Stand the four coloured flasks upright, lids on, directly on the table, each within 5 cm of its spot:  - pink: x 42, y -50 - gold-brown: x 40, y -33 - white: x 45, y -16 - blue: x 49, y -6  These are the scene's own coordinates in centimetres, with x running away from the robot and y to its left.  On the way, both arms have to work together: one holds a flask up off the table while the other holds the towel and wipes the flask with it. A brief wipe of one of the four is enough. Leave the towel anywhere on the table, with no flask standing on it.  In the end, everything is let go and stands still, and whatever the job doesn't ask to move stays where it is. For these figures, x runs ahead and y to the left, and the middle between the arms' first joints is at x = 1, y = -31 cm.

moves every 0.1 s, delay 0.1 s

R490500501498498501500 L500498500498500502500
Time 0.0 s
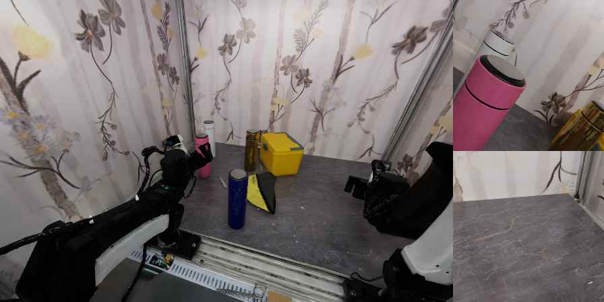C528 R633604378547518586588498452100 L472581402520491598582447478101

R481501501495495503500 L500497500497500503500
R468500502492492504492 L500493500495500506500
R460499502489490506492 L500484499494501508500
R468503502489492505495 L500481499496501508500
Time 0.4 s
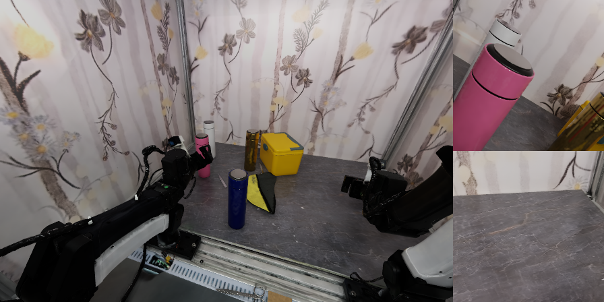C528 R626603378541522589591497459095 L472583402520497598583448481101

R469507502487493506493 L500483499495502510500
R467511501485492506493 L500489499492502512500
R467508501486493506500 L501491499492502511500
R465503501487492505494 L502489499491503512500
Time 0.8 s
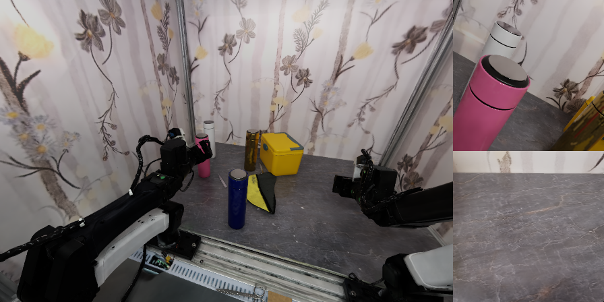C528 R614604379529534590596497471087 L472578402520504598587453484101

R464502501486492505494 L502491499490503512500
R468502501488493504500 L501491499491503511500
R466501501487492503493 L500489499492503512500
R464501500486492503494 L500489498491504512500
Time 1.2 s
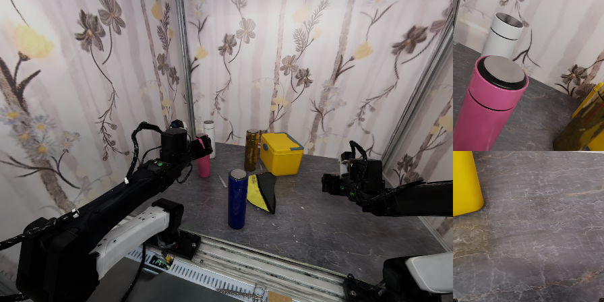C528 R602605380517546587598498482080 L472575402521515597591461486101

R467499501488493503500 L500489498492504511500
R466499501488492502493 L501487498492504511500
R464504500486492502493 L500487498492505512500
R466504499486492502500 L500488498493504511500
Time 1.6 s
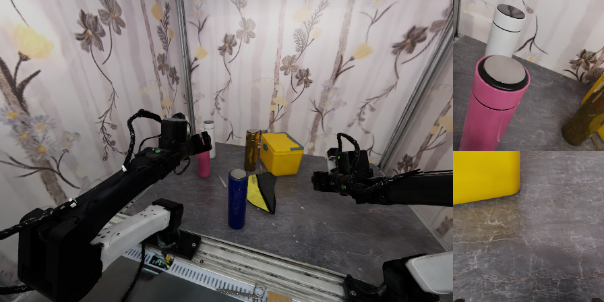C528 R591604380506556582600498494071 L472573403521526594594469488101

R463501500486492502494 L499486499493504511500
R462501500486491501494 L500485499492505511500
R463501500487492501500 L499485499492504511500
R461501500486491500493 L498482501492504511500
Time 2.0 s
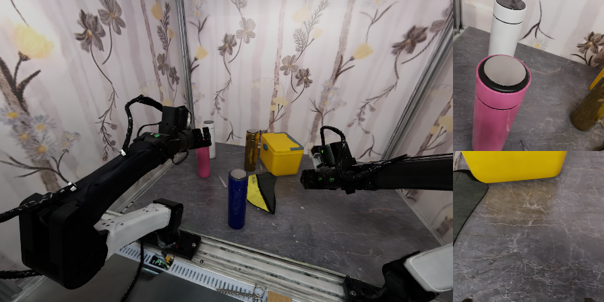C528 R578605381498567574600498505064 L471569403520536591596477487101

R461501499485492500493 L497483501492504511500
R462500499486492500500 L496483501492504510500
R461501498486492500493 L495488502492504510500
R460502497485492499493 L495494502492504510500
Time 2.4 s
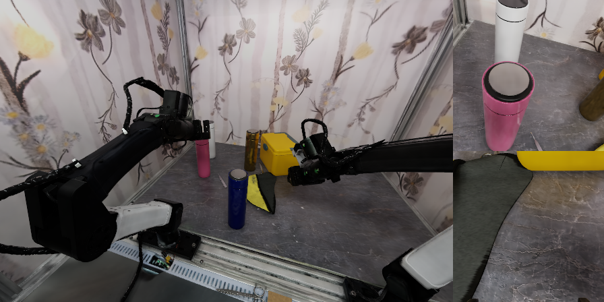C528 R566605382491576565599498516056 L470564405518546587598485487101

R461503497485493498500 L495498502492504510500
R461502497486493498493 L496502502492505510500
R467502495486494497493 L496502502493505508500
R471502495487495497500 L496502502495504507500
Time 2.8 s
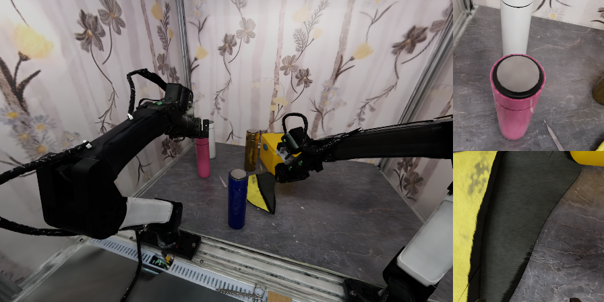C528 R553605383487583554597499526046 L469566407515556581599493486101

R476502495489496498500 L497501501496504506500
R486502494491498498500 L499495499499504504500
R489502494492499498495 L499493501500503503500
R489501496493499498495 L499494501500503503500
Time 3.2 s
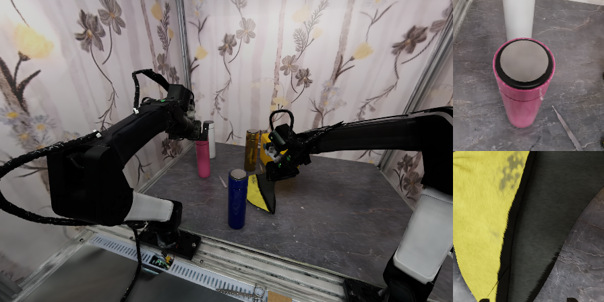C528 R545605383486588546595499531044 L468570408514563577599497484101

R487500497494499499500 L499495502499503503500
R488500497495499499500 L499495502499502503500
R490500497495499499500 L500494502500502502500
R490500498495499499500 L500494502501502502500
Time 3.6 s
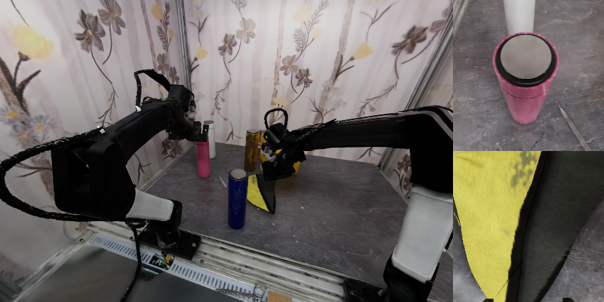C528 R542605382487590542595499533040 L467572408513565574599499483101

R489500498495499499500 L499494501501502502500
R491500498496499499500 L499494501
R494500497496500499500 L499494501
R497500497 L499493501
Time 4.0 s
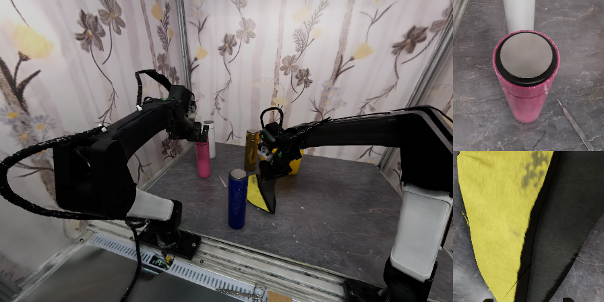C528 R539605383487591539594499534040 L467572409513566574598501482101

R497500498 L500493501
R497500498 L500493501
R497500499 L500493501
R498499499 L500493500
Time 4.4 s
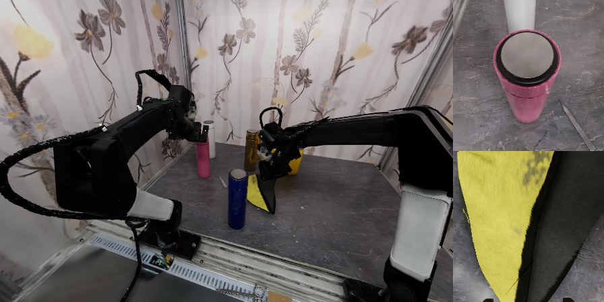C528 R539606382487592537594499534040 L467572409513566574598501482101

L500494500
L501496500
hold
hold
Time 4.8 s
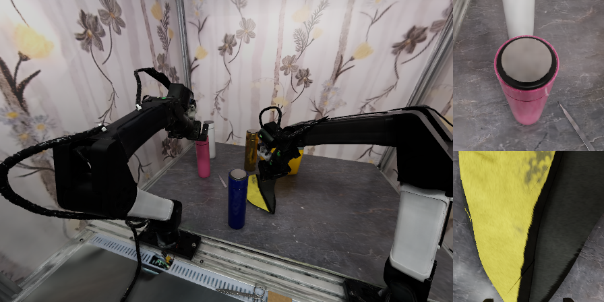C528 R539605382487592537594499534040 L467571409513565574598501481101

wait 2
R498505503 L502507506
R497510506 L503513512502500500500
R495517509 L505524522504500499500
R494521513 L506534530506500499500
R495517512503500502500 L505531528506500499500
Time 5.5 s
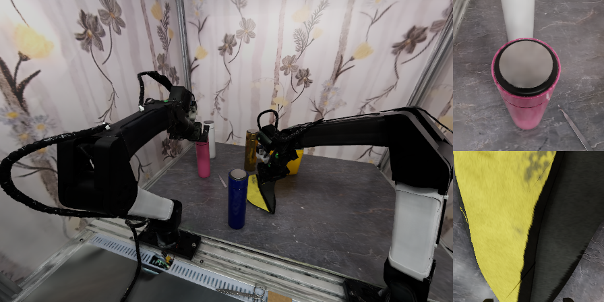C528 R538609383489593535594499534040 L468575412514565575598501481101

R495520514503500502500 L506526531509500498500
R495524516503500502500 L507521534512500498500
R496526514 L506519532511500498500
R497532512 L505521531510499498500
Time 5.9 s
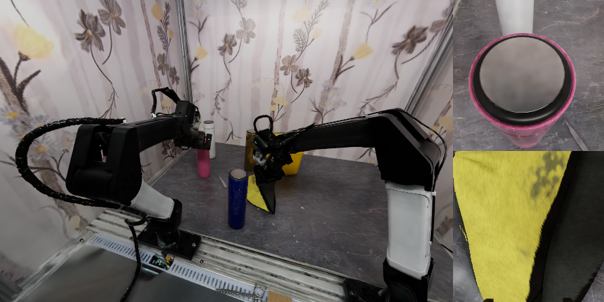C528 R535614387487592537594500534040 L469586419515563577598501480101

R498532512 L505519531511499498500
R499532511 L504518529511499498500
R501532510 L504518527510499498500
R503531507 L503510520510499499500
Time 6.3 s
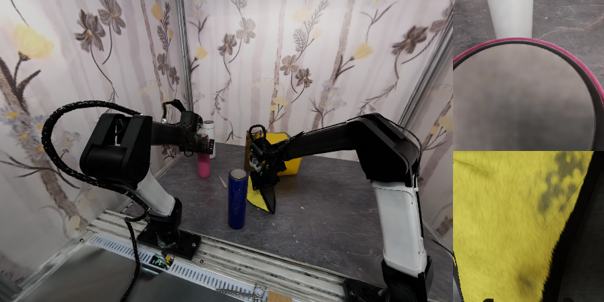C528 R533624389487592536594500534040 L471594427516559579598501480101

R503530506 L502505516509499499500
R504524505 L500501509507499499500
R505520504 L499501505505499500500
R507521501 L498503502
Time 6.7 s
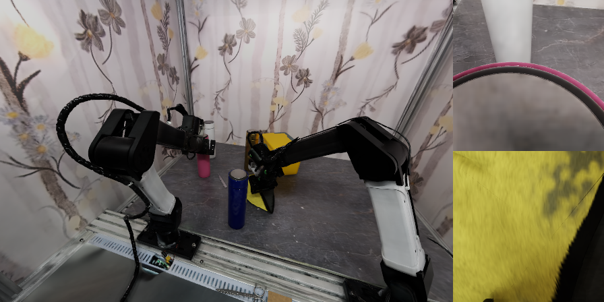C528 R532628391485591538594501534040 L472595431517553583598500480101

R509521499 L498506500
R511521497497500497500 L498507499
R511521495497500496500 L498508499
R512521495496500496460 L498507499500499501460
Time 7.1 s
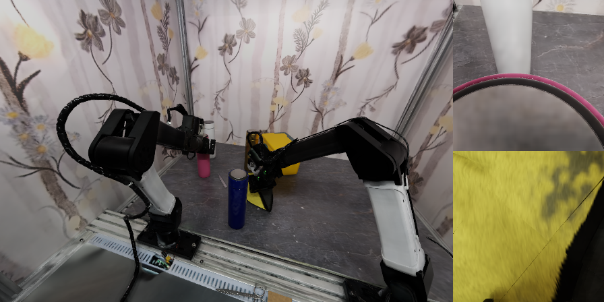C528 R531629392484590540594502534040 L472595432517552584598501480101

R512521495496500496460 L499504500500499500460
R511521493495500497482 L499501500500499500467
R510519491495499496492 L500500500500500500487
R510518490495500496492 L500500500500500500488
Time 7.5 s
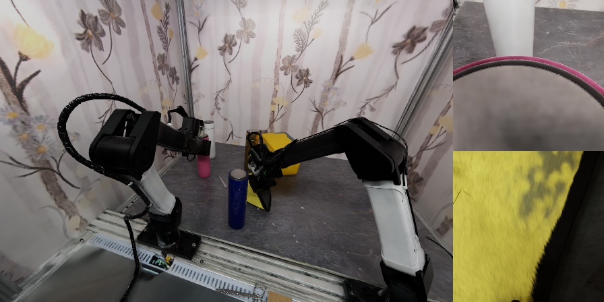C528 R532629394484590541594501533009 L472596432516552584598501480062

R510518490495500496492 L500500500500500500488
R510518490495500496492
R510506490497500497492 L500492500
R510495490499500498492 L500484500
R511480490503500499492 L500478500
R512466489506500500492 L500473500
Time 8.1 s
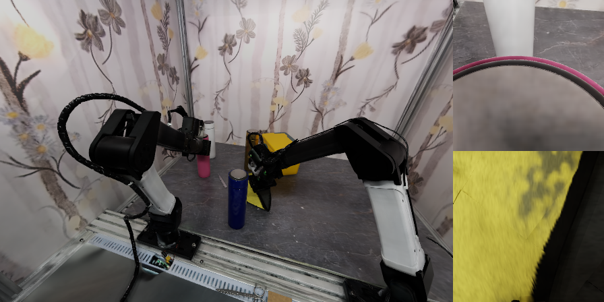C528 R532629393484589542594501533009 L472596431516553583598501481062

R511455490508500501492 L500469501
R513438491515500503492 L500457502503500499490
R514423494522500506492 L501446503505500499490
R518419492528500508492 L502437504507500498490
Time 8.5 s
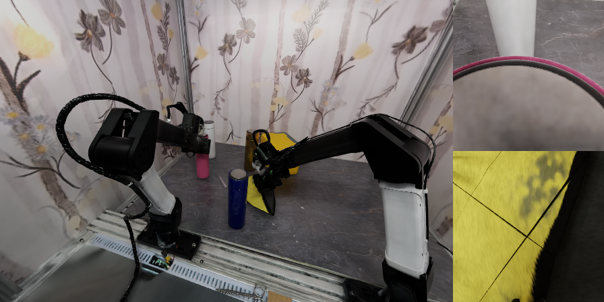C528 R536623388484588544594500533009 L471594431515558580598502481062

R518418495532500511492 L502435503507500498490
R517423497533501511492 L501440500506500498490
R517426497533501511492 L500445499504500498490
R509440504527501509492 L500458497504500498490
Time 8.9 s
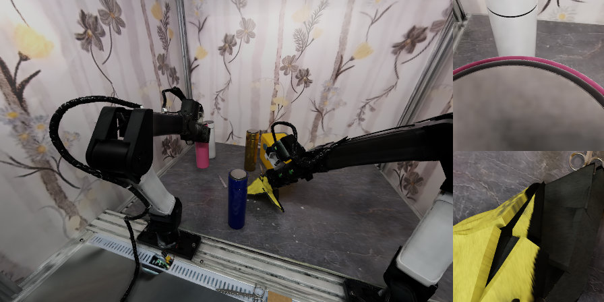C528 R544607381478576561594500534009 L471580433515555582598502481062

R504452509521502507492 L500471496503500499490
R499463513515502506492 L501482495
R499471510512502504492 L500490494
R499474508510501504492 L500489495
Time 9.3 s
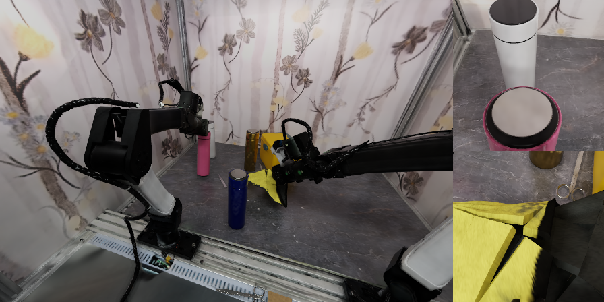C528 R545600381475567570594499534009 L471574433515552584598502482050

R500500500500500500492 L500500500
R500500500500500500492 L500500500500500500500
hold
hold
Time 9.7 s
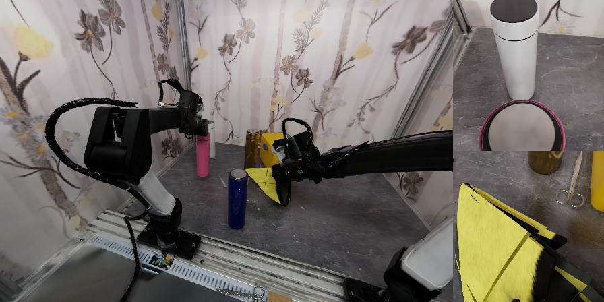C528 R545599382475566571594499534009 L471574433514553584598502482050

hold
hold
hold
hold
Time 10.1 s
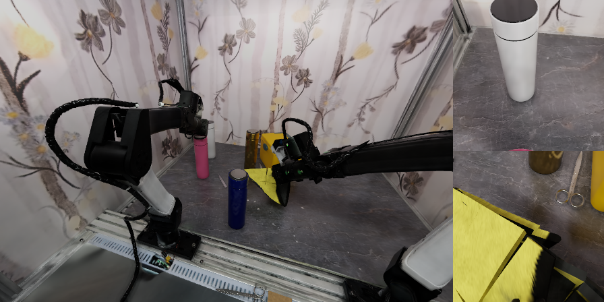C528 R545599382475566571594499534009 L471574433514553584598502482050

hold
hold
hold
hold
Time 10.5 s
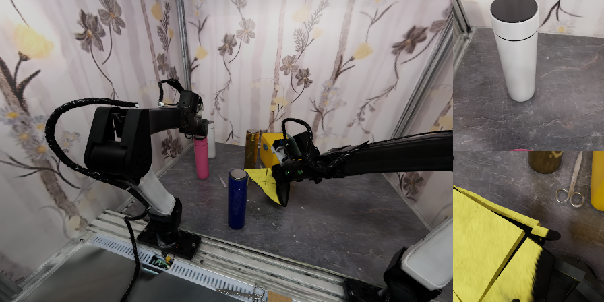C528 R545599382475566571594499534009 L471574433514553584598502482050

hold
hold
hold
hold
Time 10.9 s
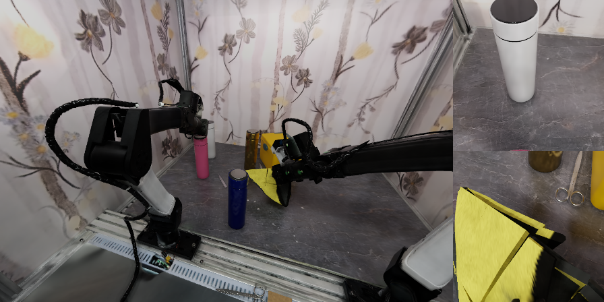C528 R545600381475566570594499534009 L471574433514553584598502482050

hold
hold
hold
hold
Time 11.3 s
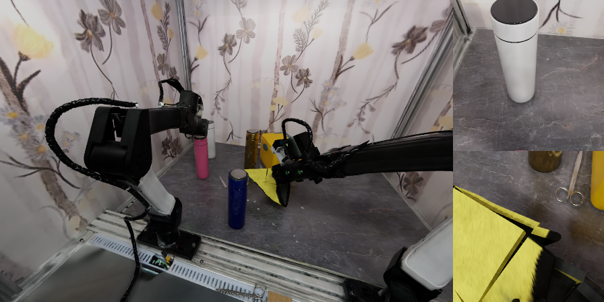C528 R545600381475566570594499534009 L471574433514552584598502482050

hold
hold
hold
hold
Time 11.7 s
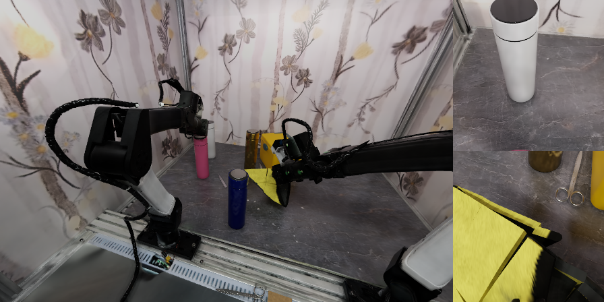C528 R545600381475566570594499534009 L471574433514553584598502482050

hold
hold
hold
hold
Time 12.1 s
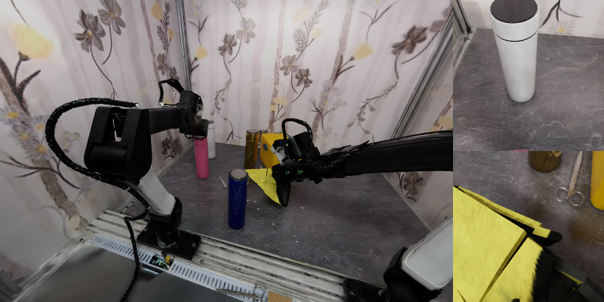C528 R545600381475566570594499534009 L471574433514553584598502482050

hold
hold
hold
hold
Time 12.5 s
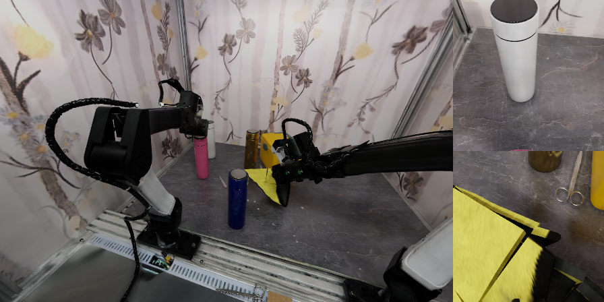C528 R545600381475566570594499534009 L471574433514553584598502482050

hold
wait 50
L498497492499500500516
L497494483497500500516
L494492469495500501530
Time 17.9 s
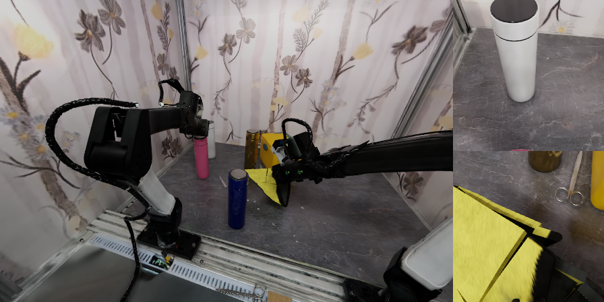C528 R545600381475566570594499534009 L471574432514553583598502482061

L492487457493500501522
L492487461495500501512
L492491462494500501511
L493494466493500501511
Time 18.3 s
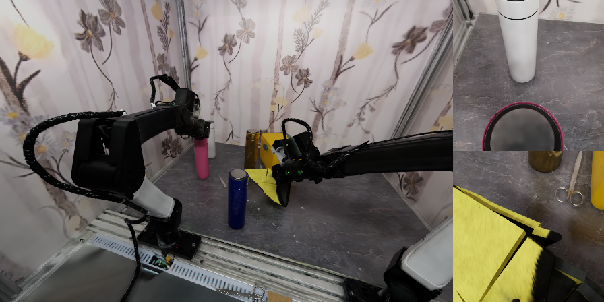C528 R545600381475566570594499534009 L469572423513557581598502482089

L494495467493500500506
L495492470495500500500
L496491474497501500500
L497491478498500499500
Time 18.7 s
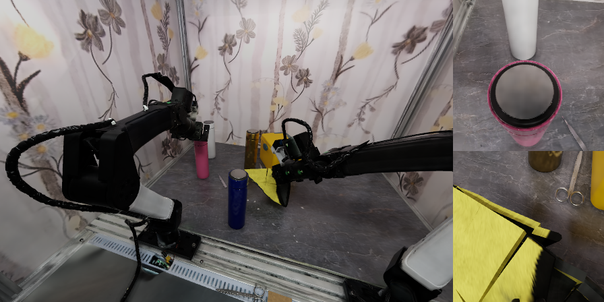C528 R545600381475566570594499534009 L467573414513563577598502482097

L498491482498500499500
L498492484
L498491486499500499500
L498490486
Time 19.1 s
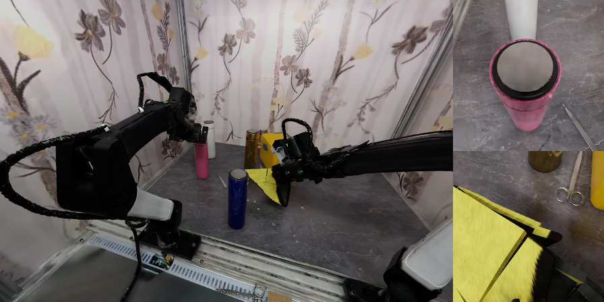C528 R545600381475566570594499534009 L467574410512565575598502482097

L498490486500500499500
L499490488
L499490491
L500490494
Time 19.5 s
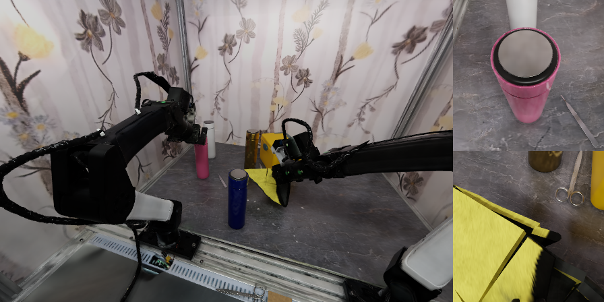C528 R545600381475566570594499534009 L466574407512566574598502482097

L500490495
L500489496
L500489496
L500489497
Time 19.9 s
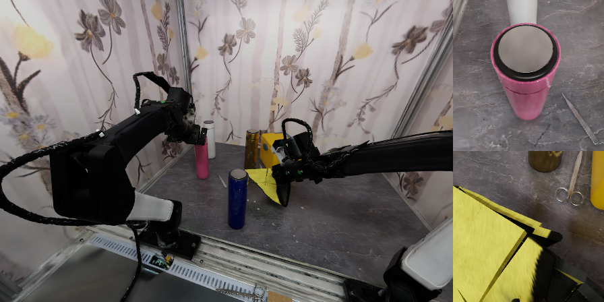C528 R545600381475566570594499534009 L466573406512567573598502482097

L501492498
L500497499
hold
hold
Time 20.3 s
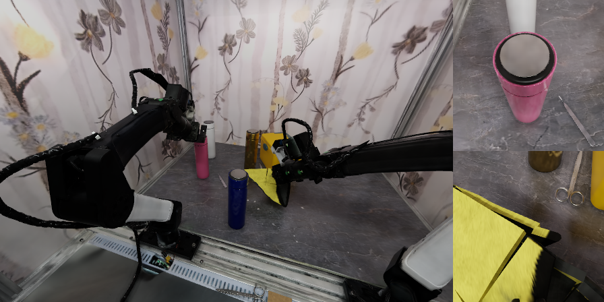C528 R545600381475566570594499534009 L466571405513565575598502482097

hold
hold
hold
hold
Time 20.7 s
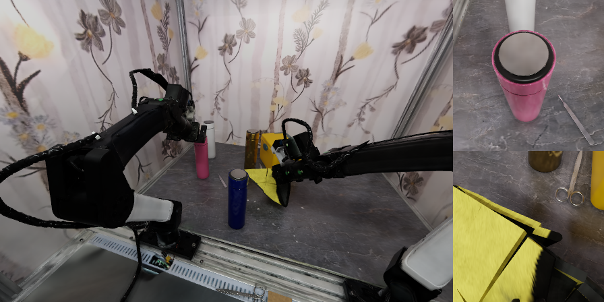C528 R545600381475566570594499534009 L466571405513565575598501482097

hold
hold
hold
hold
hold
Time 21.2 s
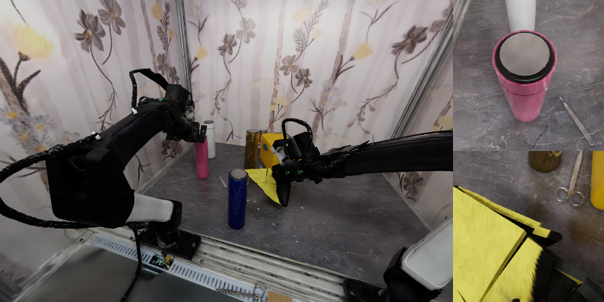C528 R545600381475566570594499534009 L466571405513565575598501482097

hold
hold
hold
hold
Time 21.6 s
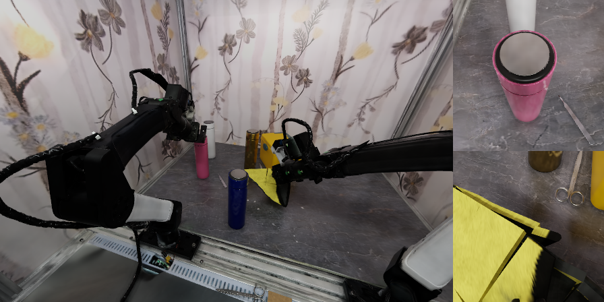C528 R545600381475566570594499534009 L466571405513565575598501482097

hold
hold
hold
hold
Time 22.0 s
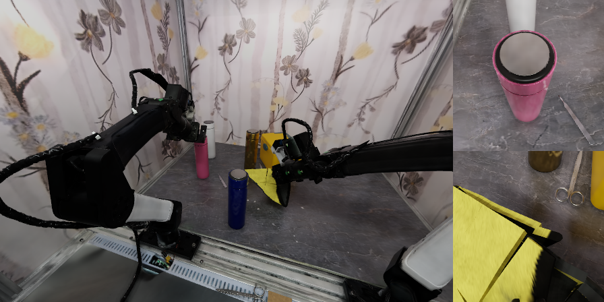C528 R545600381475566570594499534009 L466571405513565575598501482097

hold
hold
hold
hold
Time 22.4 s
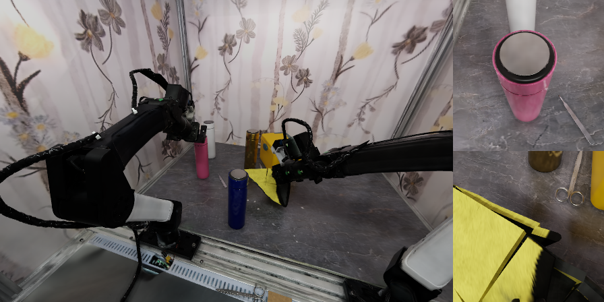C528 R545600381475566570594499534009 L466571405513566574598501482097

hold
hold
hold
hold
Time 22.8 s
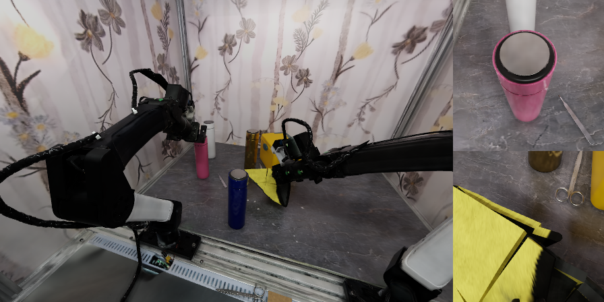C528 R545600381475566570594499534009 L466571405513566574598501482097

hold
hold
hold
hold
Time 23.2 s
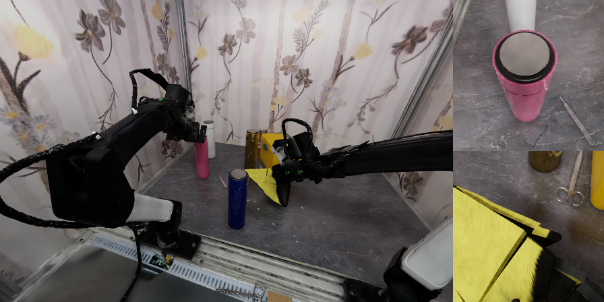C528 R545600381475566570594499534009 L466571405513566574598501482097

hold
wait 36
L502507507
L503514514502501500500
L504524523504500499500
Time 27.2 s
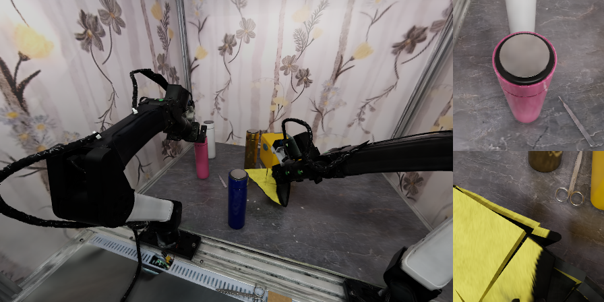C528 R545600381475566570594499534009 L466572406513565575598501482097

L505528529506500499500
L505519528508500498500
L506514532511500498500
L506512535513500498500
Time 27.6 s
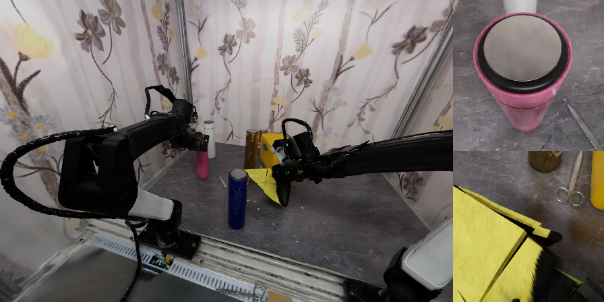C528 R545600381475566570594499534009 L467584413513566574598501482097

L506511532511500498500
L506512532511500498500
L506510532512500498500
L505510531512500498500
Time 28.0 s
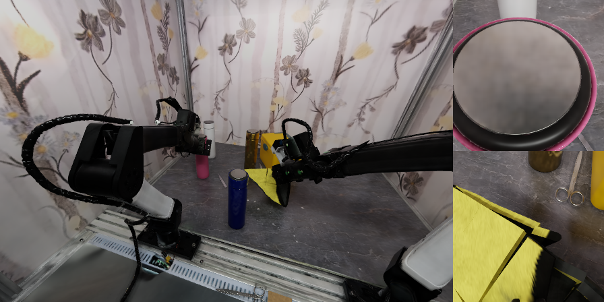C528 R545600381475566570594499534009 L469592421514561578598501481097

L504510528510500498500
L503501523510500499500
L503495518509500499500
L502492511507500499500
